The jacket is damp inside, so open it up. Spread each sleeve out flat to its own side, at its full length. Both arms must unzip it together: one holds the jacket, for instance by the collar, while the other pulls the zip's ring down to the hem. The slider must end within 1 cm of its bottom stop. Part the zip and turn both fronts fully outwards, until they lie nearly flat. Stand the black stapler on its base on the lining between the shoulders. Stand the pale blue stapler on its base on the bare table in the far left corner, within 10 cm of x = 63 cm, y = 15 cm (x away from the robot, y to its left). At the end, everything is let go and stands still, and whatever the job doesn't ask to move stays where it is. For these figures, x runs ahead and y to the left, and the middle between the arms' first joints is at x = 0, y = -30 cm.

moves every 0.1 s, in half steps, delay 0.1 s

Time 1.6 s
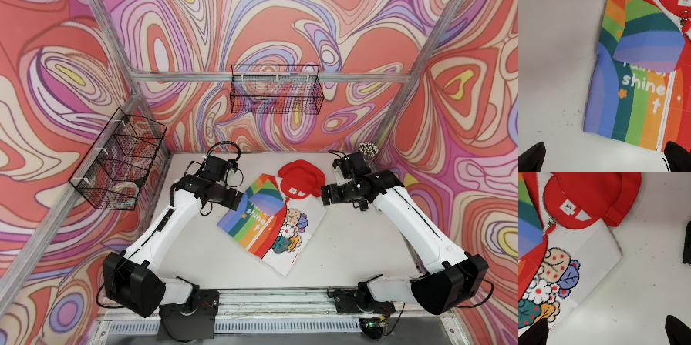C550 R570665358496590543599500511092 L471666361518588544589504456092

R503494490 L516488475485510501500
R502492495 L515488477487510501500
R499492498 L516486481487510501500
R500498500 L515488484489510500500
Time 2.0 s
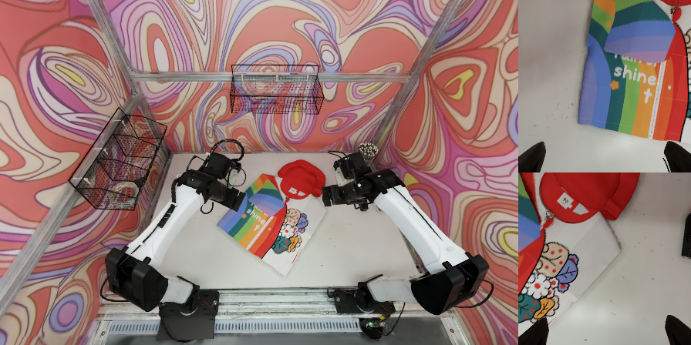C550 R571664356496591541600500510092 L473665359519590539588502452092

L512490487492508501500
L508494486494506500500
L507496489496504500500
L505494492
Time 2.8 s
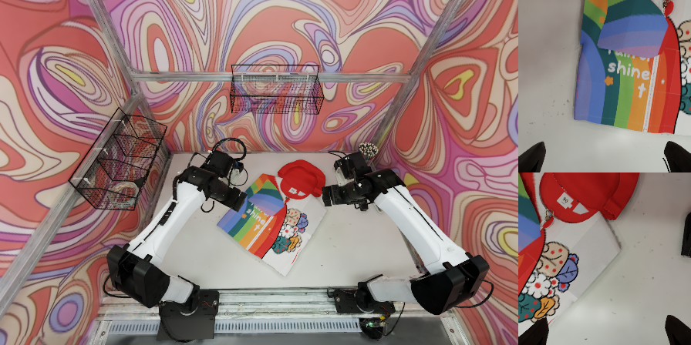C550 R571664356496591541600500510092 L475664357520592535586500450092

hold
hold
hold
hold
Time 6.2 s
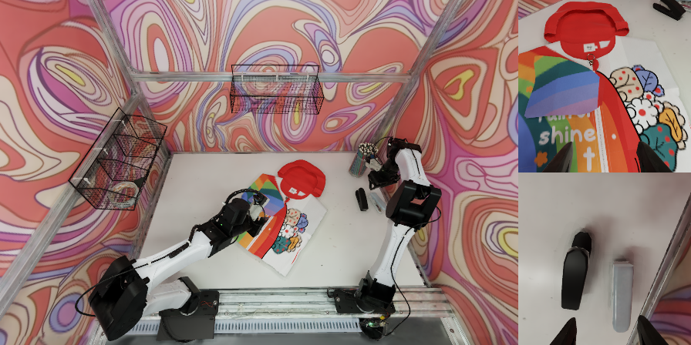C550 R633695390502600504597497522047 L503680350559556558569501428049

R516518481482496504500
R514514482483496506500 L497504499
R511514483485496506500 L497504499
R509514479485498506500 L499504498
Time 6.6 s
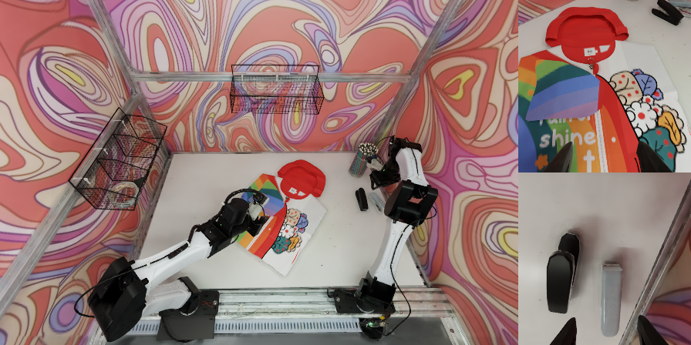C550 R636697391503600502597497523047 L504679350560555558570501428049

R510516477483498506500
R507514478485498506500
R502512478488498507500
R496512472486498508500
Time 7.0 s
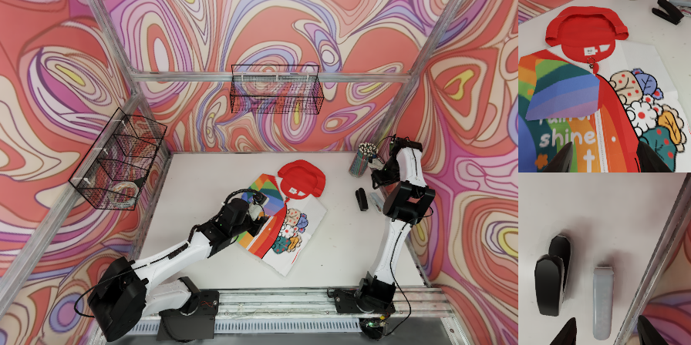C550 R639698393503600500597497524047 L504679350560555558570501428049

R495508474488498507500
R495508476489500506500
R496508478489500506500
R497508482491500505500
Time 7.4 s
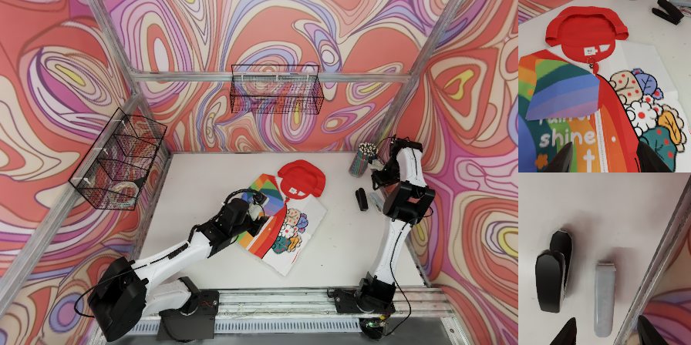C550 R638698392502600498597498525047 L504679350560555558570501428049

R497508486493500505500
R497506493
hold
hold
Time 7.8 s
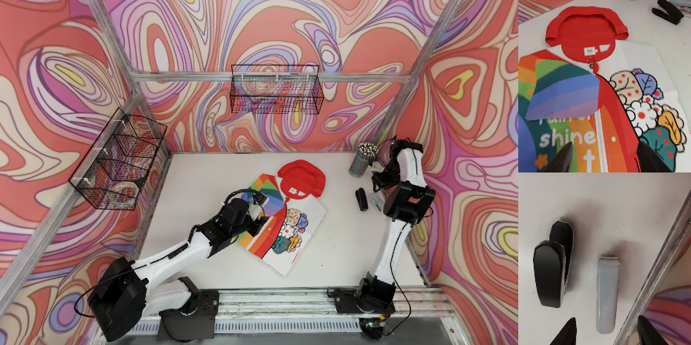C550 R639699389501600494597501525047 L503679350560555558570501428049

hold
R501530497501506502500
R504554494501510502500
R505554496502512499500
R511532513511510496500
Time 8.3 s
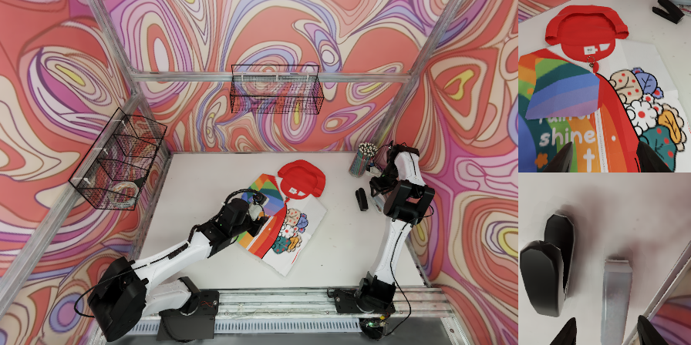C550 R638707386498599488597505523047 L503680350560555558570501428049

R512512525519508493500
R511508524517506494500
R508496521515506494500
R508488522517506494500
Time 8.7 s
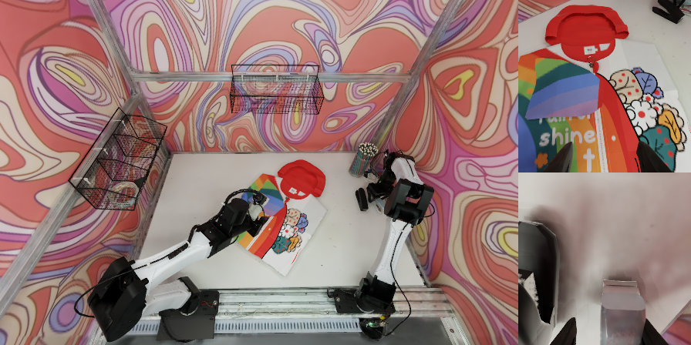C550 R638715385497599487597505522047 L503680350560555558570501428049

R507490519515506494500
R506492515513504495500
R506488517513504495500
R506490517513504495500
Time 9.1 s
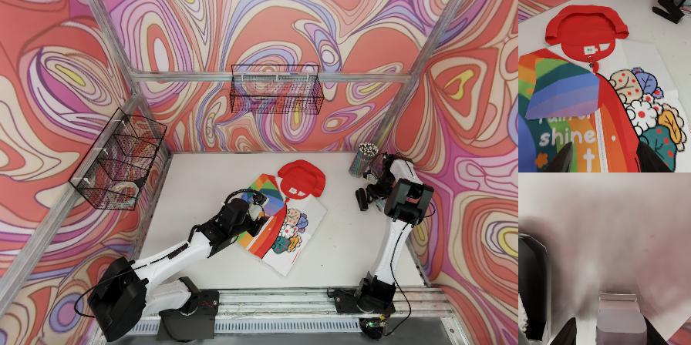C550 R638718386498599489598504521047 L503680350560555558570501428049

R506496515511504496500
R506498515511504496500
R506498515509504496500
R506498515509504496500
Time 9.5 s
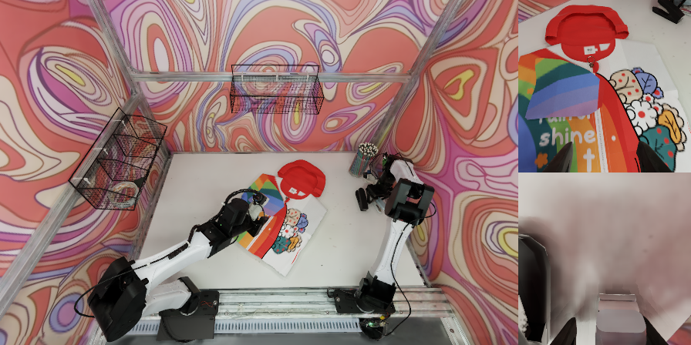C550 R638718386499600490598504521047 L503680350560555558570501428049

R506498515509504496491
R506498515509504496491
R503498514507504497482
R502498510506502498482
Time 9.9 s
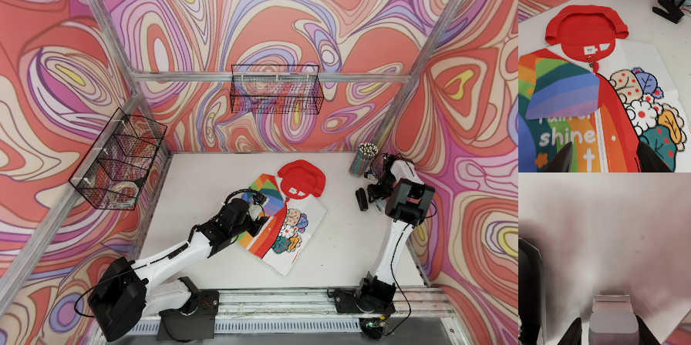C550 R639718387500600492598502520036 L503680350560555558570501428049

R499496509504502500482
R497496503503502501483
R497496503503502501491
R497496503503500501491
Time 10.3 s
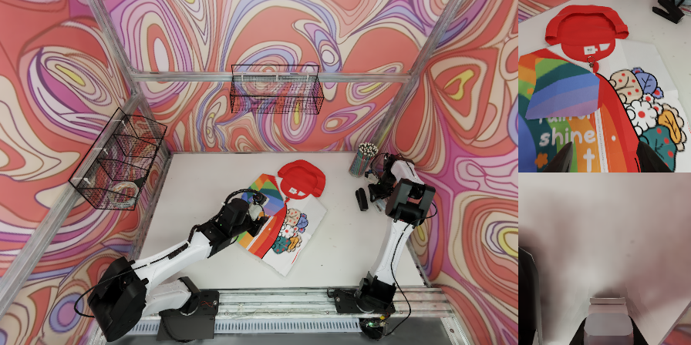C550 R640718387500600493598501519025 L503680350560555558570501428049

R497496503503500501491
R497498503
R497498503
R499498503
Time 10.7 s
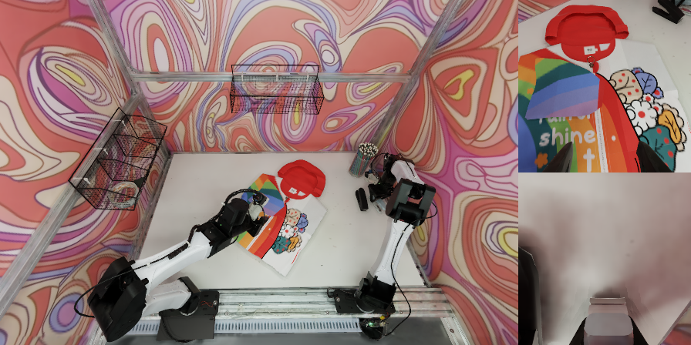C550 R640718387501600494598501519025 L503680350560555558570501428049

R496498501
R496498501
R496498501
hold
hold
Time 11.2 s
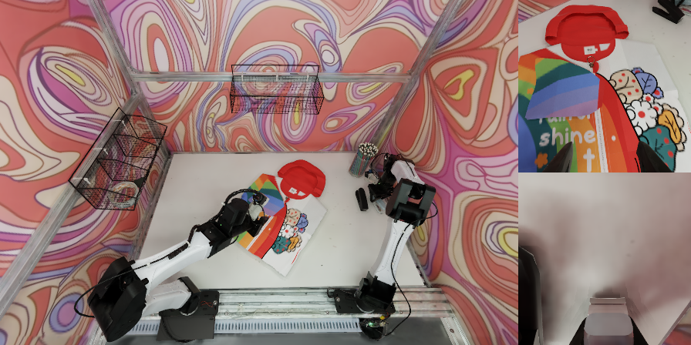C550 R640718387500600494598501519025 L503680350560555558570501428049

hold
hold
R501468502 L513502501
R501438502504500500490 L527506503
R501412502 L538508505
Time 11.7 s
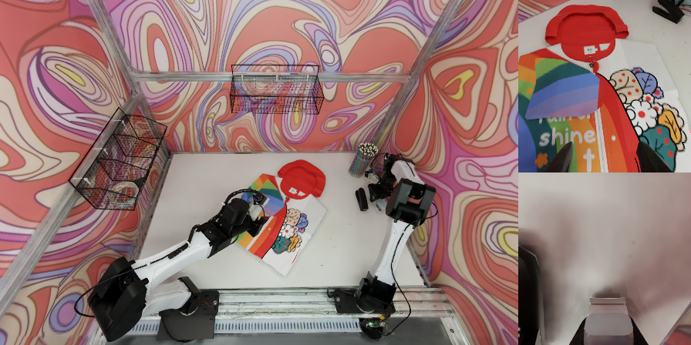C550 R639718388499600495598502519025 L504680350559556558570501428049

R500390494506502498490 L548502508
R495376487505504496490 L554492512504498494500
R495388481502504495490 L548486514504496494500
R469414475498512494490 L546488515504496494500
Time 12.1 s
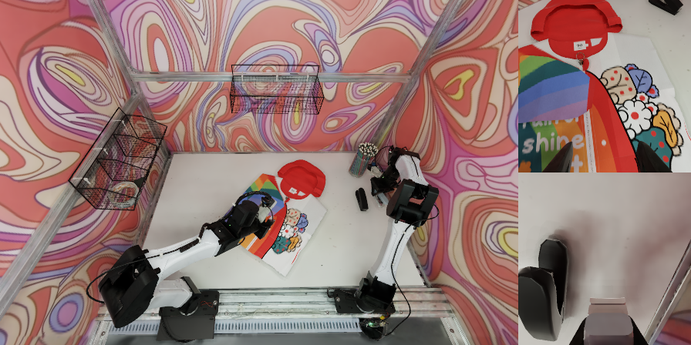C550 R638706390496600500598504518025 L510684349559559556568501427049

R443442468493520494490 L546490515504496494500
R429462465490524495490 L545492513503496492500
R423474465492528495490 L547494510503496492500
R429478469493532494490 L545494513503496492500
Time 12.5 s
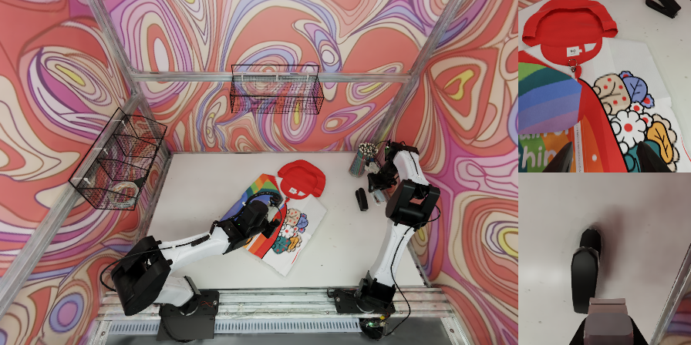C550 R630699388496600500599504511025 L516684350559558556568502427049

R433480470495536493490 L547492512504496494500
R432478479499536492490 L550492513504496494500
R431478481500536489490 L549494511504498494500
R430478479500536489490 L547496512502498493500
